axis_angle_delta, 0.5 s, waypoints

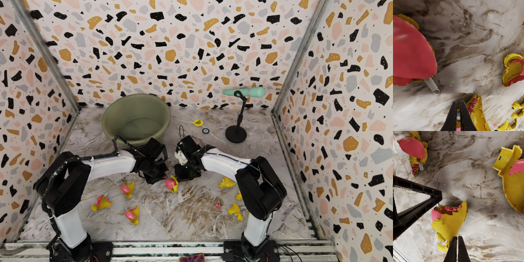R 267 -34 61, 7 43 -90, 36 -85 -38, 2. L 292 35 32, 17 -38 -91, 42 -81 41, 3. Camera -161 -72 876, 65 -4 -76, -2 -100 3

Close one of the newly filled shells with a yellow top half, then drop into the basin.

right position: 0.0 0.9 -0.3; rotation: -0.41 0.85 -0.33 1.5; gripper: 0.2
left position: 0.0 0.0 0.0; gripper: 0.0
